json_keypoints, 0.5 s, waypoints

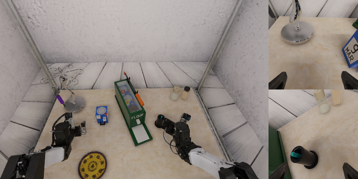R 366 -255 112, 90 -4 -44, -26 -86 -43, 94. L 395 328 85, 90 3 -44, 4 -100 2, 94. Camera -75 5 863, 69 -4 -72, -4 -100 2
{"right": {"points": [258.8, -249.3, 165.4, 380.9, -205.4, 137.1, 351.6, -303.8, 87.5]}, "left": {"points": [287.3, 324.1, 137.7, 397.3, 270.8, 85.9, 392.4, 384.4, 83.6]}}

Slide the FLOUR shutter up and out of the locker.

{"right": {"points": [215.1, -156.0, 172.5, 338.8, -111.9, 192.2, 311.9, -135.4, 83.9]}}
